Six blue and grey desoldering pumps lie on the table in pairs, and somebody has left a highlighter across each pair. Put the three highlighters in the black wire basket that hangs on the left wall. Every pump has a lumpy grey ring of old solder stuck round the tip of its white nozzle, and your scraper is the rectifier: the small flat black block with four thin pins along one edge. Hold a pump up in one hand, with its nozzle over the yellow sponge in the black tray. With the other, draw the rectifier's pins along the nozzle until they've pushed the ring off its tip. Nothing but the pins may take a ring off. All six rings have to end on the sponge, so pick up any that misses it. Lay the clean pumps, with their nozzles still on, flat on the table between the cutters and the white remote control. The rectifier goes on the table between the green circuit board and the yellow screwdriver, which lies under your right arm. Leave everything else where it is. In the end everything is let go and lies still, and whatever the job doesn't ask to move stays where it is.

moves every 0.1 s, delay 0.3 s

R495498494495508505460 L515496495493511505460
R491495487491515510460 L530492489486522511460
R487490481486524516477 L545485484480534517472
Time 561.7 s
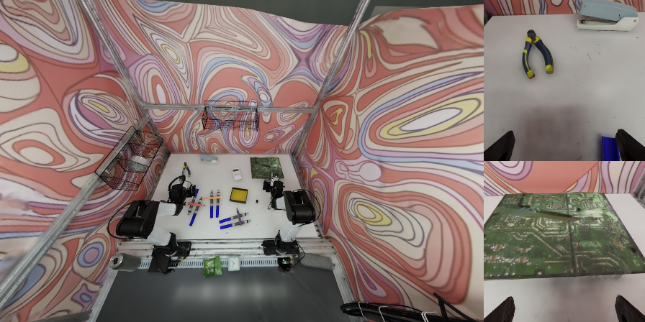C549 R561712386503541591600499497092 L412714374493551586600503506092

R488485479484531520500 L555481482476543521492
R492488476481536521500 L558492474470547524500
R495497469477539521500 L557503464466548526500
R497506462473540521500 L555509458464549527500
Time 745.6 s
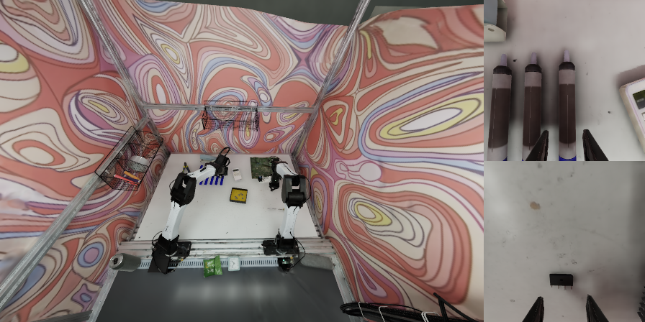C549 R564719376501600499520501598040 L468716409503584554600500493031

R500475489 L494486479497501502500
R500483492 L496492485
R500486494 L497494488
R501486497 L498492492
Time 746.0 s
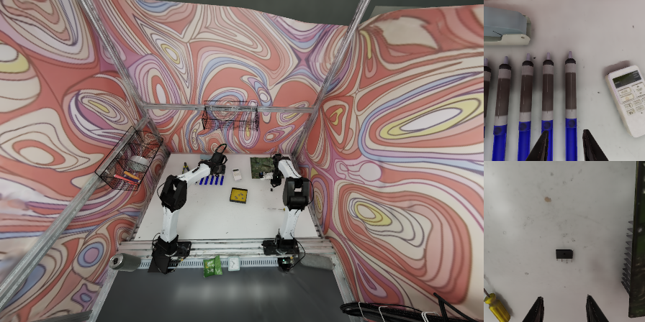C549 R564709375501600499520501598040 L466706403504583555600499493031

R501487499 L498492492
R501487499503500500500 L499491493
R500487500503500500500 L499491493
R500488500503500500500 L499491495
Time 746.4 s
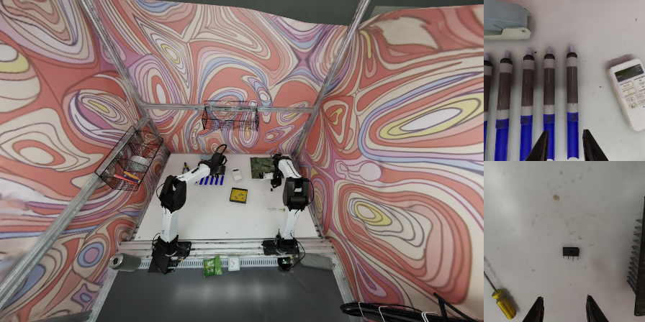C549 R564709373501600497520503598040 L466706402504584554600500493031

R500492500 L499494497
R500498500 L499499498
L499503499
L499503499
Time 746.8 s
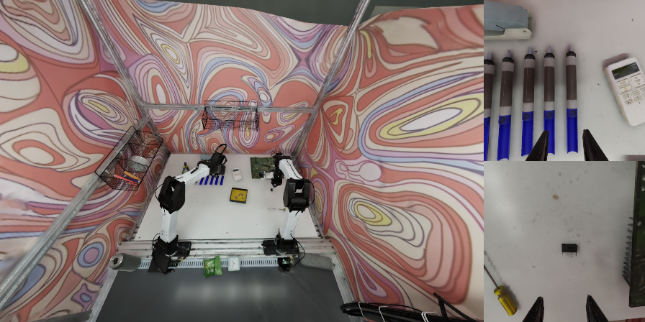C549 R564705373501600500520500598040 L466703401504584554600500493031

hold
hold
hold
hold
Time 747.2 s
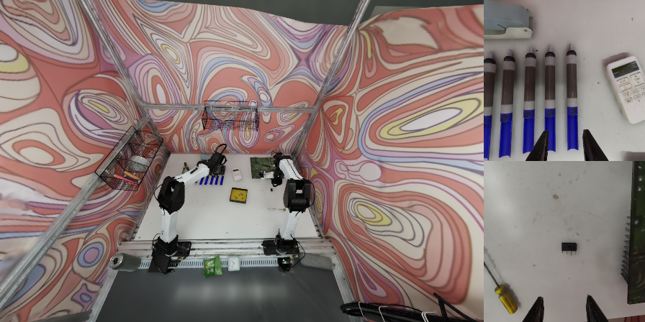C549 R564705373501600500520500598040 L465704400504585553600500492031

hold
hold
hold
hold
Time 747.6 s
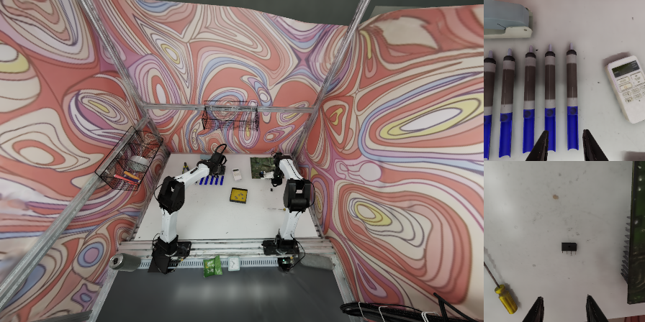C549 R564705373501600500520500598040 L465704400504585553600500492031

hold
hold
hold
hold
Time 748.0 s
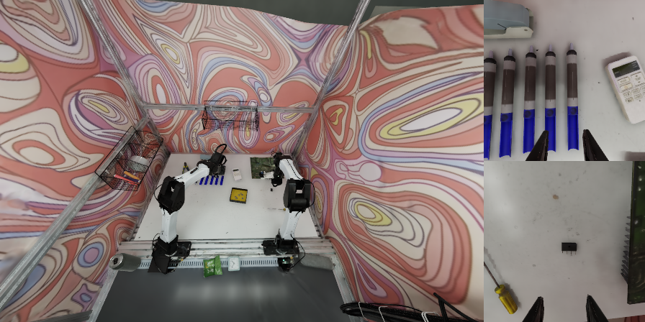C549 R564705373501600500520500598040 L465704400503584553600501493031

hold
hold
hold
hold
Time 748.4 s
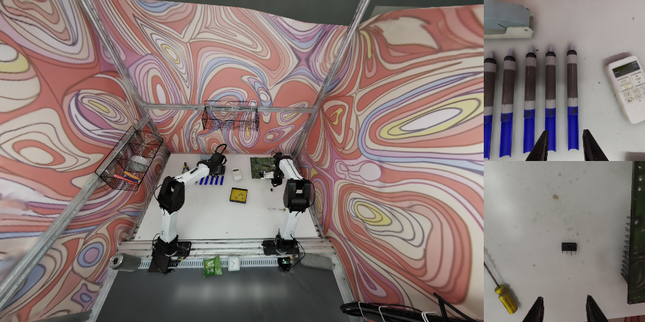C549 R564705373501600500520500598040 L465704400503584553600501493031

done
